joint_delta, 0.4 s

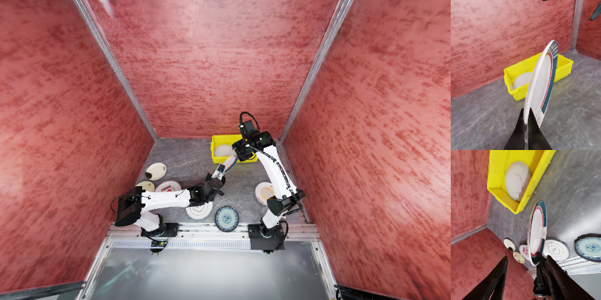R joints 24 96 120 -84 -9 81, 322 -127 341, 38 33 -86, -70 -50 -51, 49. L joints -69 89 55 11 -53 -3, 274 -31 243, 95 -22 -24, -29 -92 -27, 5. Camera -129 -65 924, 63 0 -78, 1 -100 1

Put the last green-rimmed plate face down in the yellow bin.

R502502497501507506501 L500504503505503499495
